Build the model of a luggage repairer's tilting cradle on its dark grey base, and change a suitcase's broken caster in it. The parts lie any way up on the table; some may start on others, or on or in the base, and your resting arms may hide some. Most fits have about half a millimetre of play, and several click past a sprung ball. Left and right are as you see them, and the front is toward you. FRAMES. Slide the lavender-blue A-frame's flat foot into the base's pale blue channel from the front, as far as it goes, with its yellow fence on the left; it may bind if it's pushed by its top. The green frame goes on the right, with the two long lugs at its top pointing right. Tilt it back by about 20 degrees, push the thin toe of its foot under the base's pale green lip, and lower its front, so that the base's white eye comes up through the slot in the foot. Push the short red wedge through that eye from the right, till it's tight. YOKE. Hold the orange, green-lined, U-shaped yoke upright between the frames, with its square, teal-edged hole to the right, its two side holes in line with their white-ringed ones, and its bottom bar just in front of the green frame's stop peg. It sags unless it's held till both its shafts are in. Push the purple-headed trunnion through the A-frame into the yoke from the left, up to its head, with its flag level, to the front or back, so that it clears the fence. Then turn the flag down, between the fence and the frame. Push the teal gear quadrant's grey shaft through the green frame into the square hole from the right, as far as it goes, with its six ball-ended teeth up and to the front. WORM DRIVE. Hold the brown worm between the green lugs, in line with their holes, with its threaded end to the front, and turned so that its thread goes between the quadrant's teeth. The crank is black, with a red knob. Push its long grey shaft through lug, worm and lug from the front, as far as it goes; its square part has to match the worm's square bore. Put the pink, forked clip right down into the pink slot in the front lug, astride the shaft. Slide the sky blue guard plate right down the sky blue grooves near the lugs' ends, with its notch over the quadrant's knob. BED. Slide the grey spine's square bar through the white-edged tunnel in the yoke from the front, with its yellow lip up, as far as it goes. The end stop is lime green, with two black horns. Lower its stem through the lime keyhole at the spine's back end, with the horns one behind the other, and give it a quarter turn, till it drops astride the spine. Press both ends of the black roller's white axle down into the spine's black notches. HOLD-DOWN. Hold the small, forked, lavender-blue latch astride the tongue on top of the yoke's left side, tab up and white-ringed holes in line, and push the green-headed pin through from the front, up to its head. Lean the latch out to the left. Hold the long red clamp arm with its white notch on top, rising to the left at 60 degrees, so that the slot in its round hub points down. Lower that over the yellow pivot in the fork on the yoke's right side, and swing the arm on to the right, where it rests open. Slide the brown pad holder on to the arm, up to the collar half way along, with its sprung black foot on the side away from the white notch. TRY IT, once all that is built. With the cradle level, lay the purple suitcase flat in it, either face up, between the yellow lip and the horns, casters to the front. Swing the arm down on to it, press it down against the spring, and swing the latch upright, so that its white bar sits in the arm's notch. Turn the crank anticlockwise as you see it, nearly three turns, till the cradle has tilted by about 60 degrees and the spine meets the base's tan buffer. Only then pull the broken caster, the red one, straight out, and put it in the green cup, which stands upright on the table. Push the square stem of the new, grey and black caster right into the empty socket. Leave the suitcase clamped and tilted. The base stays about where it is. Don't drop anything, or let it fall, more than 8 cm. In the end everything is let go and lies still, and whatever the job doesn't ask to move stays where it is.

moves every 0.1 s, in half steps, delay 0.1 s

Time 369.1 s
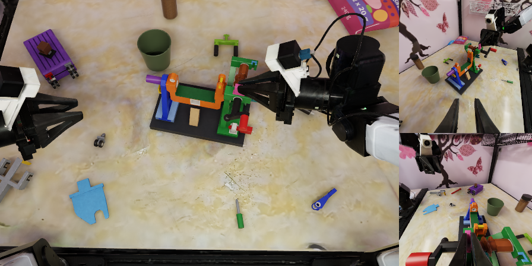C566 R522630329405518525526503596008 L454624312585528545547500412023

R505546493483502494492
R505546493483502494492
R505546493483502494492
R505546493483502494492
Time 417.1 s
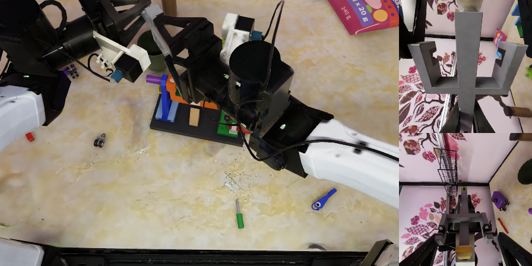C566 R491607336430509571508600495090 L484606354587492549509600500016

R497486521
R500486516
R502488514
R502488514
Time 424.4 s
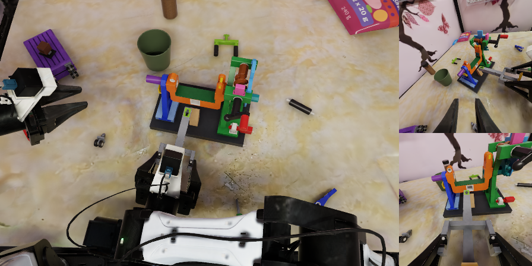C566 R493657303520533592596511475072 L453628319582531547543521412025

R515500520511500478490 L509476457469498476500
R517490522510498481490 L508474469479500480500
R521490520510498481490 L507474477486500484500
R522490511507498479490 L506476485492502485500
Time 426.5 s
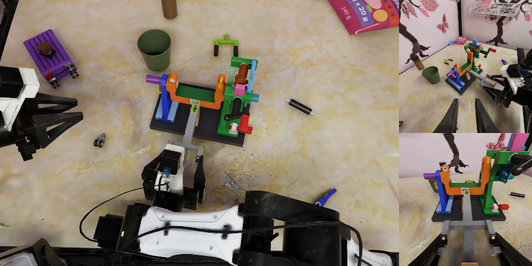C566 R496658306525525594597500474072 L454624312585528545547500412025

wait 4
R499504504
R497504508
R499504508
R501504506
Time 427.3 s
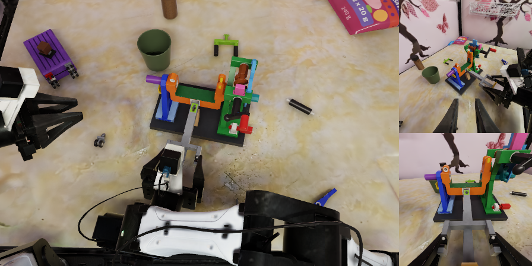C566 R495658306525525594597502474072 L454624312585528545547500412025

hold
hold
R502504500
R502504500
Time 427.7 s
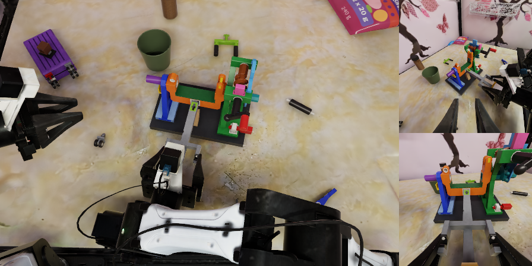C566 R495658307525525594596503474072 L454624312585528545547500412025

R502504500
R502504500
R502504500
hold
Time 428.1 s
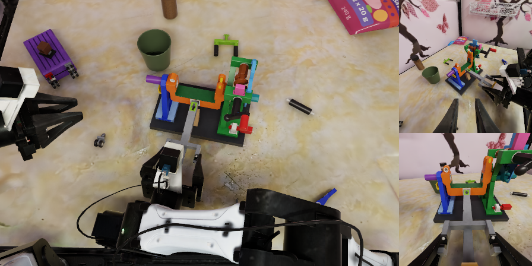C566 R495658307525525594597502474072 L454624312585528545547500412025

hold
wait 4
R502502502500498500490
R502502504
R502500504
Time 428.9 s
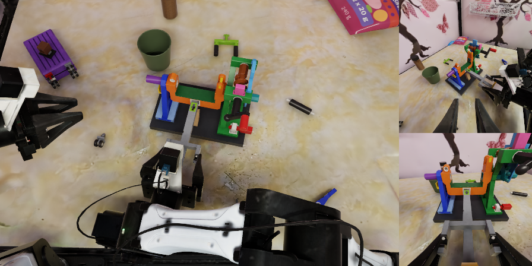C566 R495658307525525594597501474072 L454624312585528545547500412025

R499496506
R499496506
R501496506
R501496506
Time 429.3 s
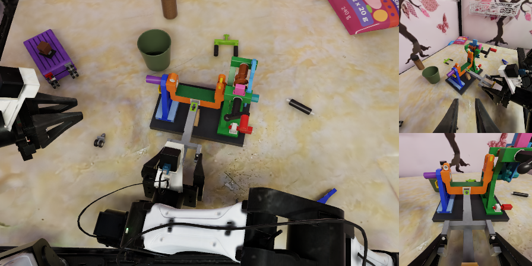C566 R495659307524526594597500475072 L454624312585528545547500412025

R501496508
R501496510
R502496514
R502496518
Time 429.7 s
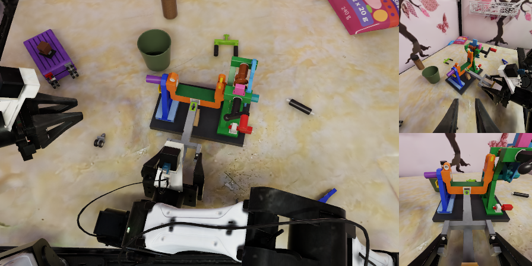C566 R495659308524526594597500476072 L454624312585528545547500412025

R501496524
R504496528504502503490
R504494534505502505490
R500500500500500500490
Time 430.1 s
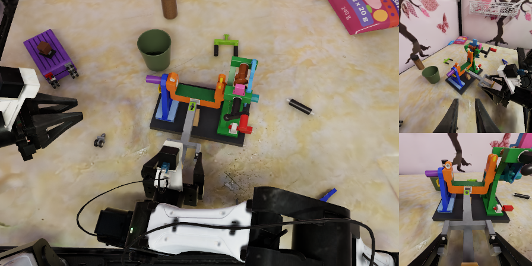C566 R495659308522526594597497478072 L454624312585528545547500412025

R500500500500500500490
hold
hold
hold
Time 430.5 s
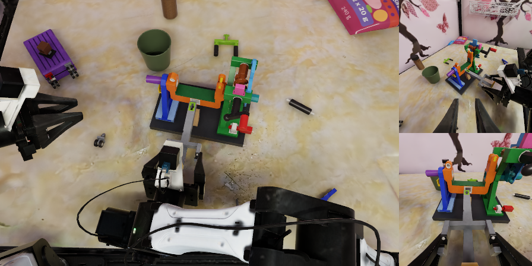C566 R495659308522527594598497478072 L454624312585528545547500412025

R502498498502504504490
R503494494504506503490
R505494491506506503490
R499500490506504501490
R494508487506502499490
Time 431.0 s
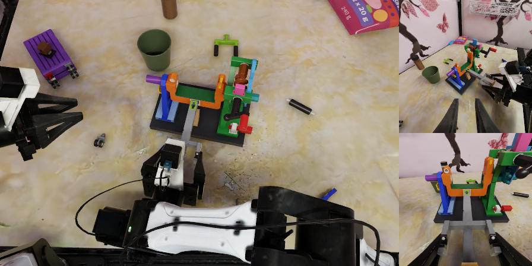C566 R496657307523527593597502475072 L454624312585528545547500412025

R493510489506502497490
R493508491506500497490
R497508490505498495490
R497508490505496495490
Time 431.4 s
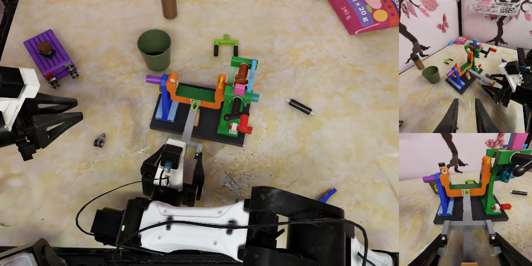C566 R495657307525527593596504473072 L454624312585528545547500412025

R497508490505496493490
R497508490505496493490
R497508492503496494490
R498508496503498494490
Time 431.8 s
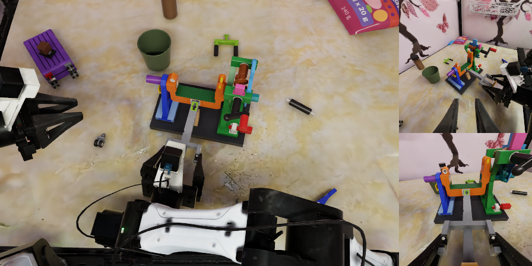C566 R495657307525526593596504473072 L454624312585528545547500412025

hold
hold
hold
R498494500
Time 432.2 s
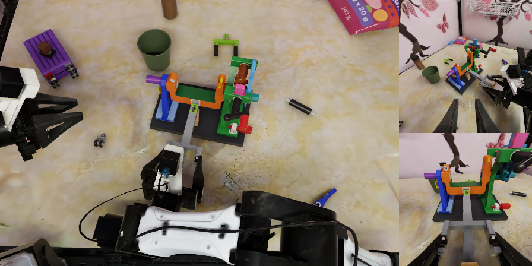C566 R495659306525524594597501474072 L454624312585528545547500412025

R498496500
R498496500
R498496500
hold
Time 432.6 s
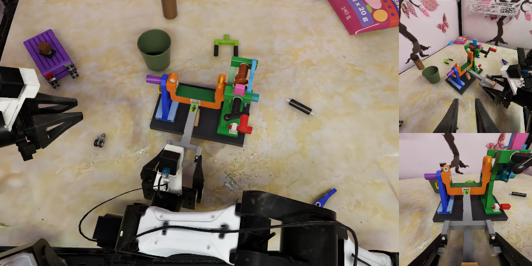C566 R495658306525524594597501474072 L454624312585528545547500412025

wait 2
R501496504498500502490
R503496510
R503496510
R505496507
R507494505
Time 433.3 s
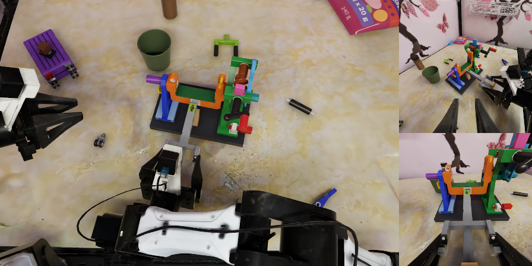C566 R494659306524524594597501475072 L454624312585528545547500412025

R507494505
R507492505
R509492505
R507492505
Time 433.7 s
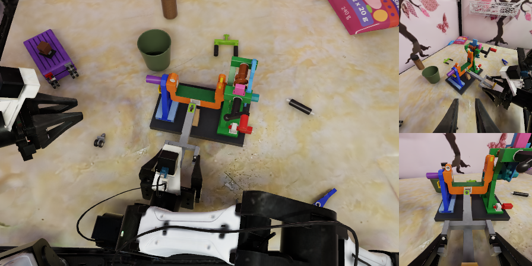C566 R494659306524524594597501475072 L454624312585528545547500412025

R504492503
hold
hold
R502504500
